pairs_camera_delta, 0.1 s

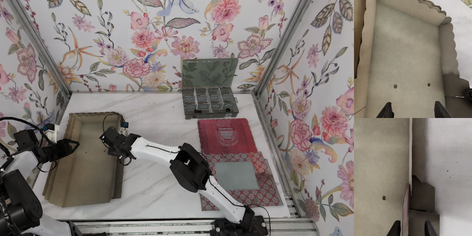R -271 141 937, -39 14 91, 91 17 37, 27. L -455 123 885, 32 -11 94, 87 -37 -33, 46. Camera 900, 2 -61 -79

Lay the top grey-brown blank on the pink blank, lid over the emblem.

R: position x=+2 y=+23 z=-21 rotation rx=+0.3 ry=-0.2 rz=+0.5 grip=+1 | L: position x=+0 y=+0 z=+0 rotation rx=+0.0 ry=-0.1 rz=+0.0 grip=-1
